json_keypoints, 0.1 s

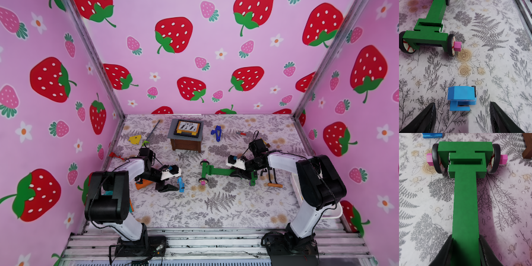R 310 -99 46, 7 71 -70, 100 -10 1, 28. L 252 174 67, 0 -77 -64, -100 1 -1, 65. Camera -122 61 885, 64 0 -77, -1 -100 -1
{"right": {"points": [301.7, -184.3, 130.0, 286.6, -97.1, 45.6, 334.3, -101.7, 45.9]}, "left": {"points": [252.4, 265.8, 143.9, 209.8, 174.4, 66.2, 294.7, 173.2, 67.4]}}

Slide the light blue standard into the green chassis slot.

{"right": {"points": [301.7, -184.3, 130.2, 300.5, -98.4, 45.8, 320.4, -100.4, 45.9]}, "left": {"points": [255.4, 261.9, 132.2, 210.8, 170.8, 55.3, 295.6, 169.0, 55.1]}}
